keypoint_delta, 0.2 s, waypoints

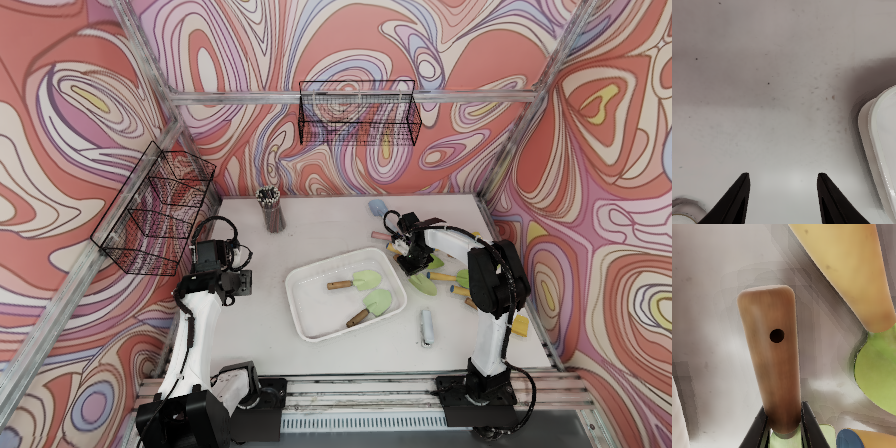R 247 858 478, 2 100 2, 89 -2 46, 22. L -281 729 376, -2 88 48, 100 0 5, 50. Camera 892, -1 78 63, 100 1 0

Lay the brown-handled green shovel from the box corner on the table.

R498503501512499513472501494 L500500500496500500505500500
